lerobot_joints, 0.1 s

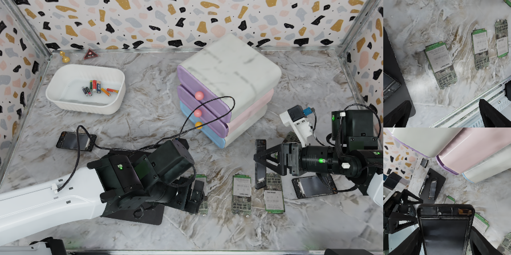R joints 1 68 38 -32 -54 2, 242 -163 153, 27 81 -52, 39 -58 -71, 57. L joints -57 82 52 -36 5 -43, 166 27 99, 17 -39 -91, -29 -90 33, 89. Camera 7 -5 697, 50 3 -87, 3 -100 -2
{"right_j1.pos": 1.0, "right_j2.pos": 68.0, "right_j3.pos": 38.2, "right_j4.pos": -31.6, "right_j5.pos": -53.9, "right_j6.pos": 1.6, "right_grip.pos": 64, "left_j1.pos": -56.9, "left_j2.pos": 82.2, "left_j3.pos": 52.1, "left_j4.pos": -35.8, "left_j5.pos": 4.5, "left_j6.pos": -42.9, "left_grip.pos": 100}

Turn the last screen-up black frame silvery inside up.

{"right_j1.pos": -7.2, "right_j2.pos": 79.2, "right_j3.pos": 49.1, "right_j4.pos": -48.0, "right_j5.pos": -38.4, "right_j6.pos": -7.9, "right_grip.pos": 18, "left_j1.pos": -58.7, "left_j2.pos": 100.7, "left_j3.pos": 68.2, "left_j4.pos": -52.4, "left_j5.pos": 0.2, "left_j6.pos": -56.0, "left_grip.pos": 99}
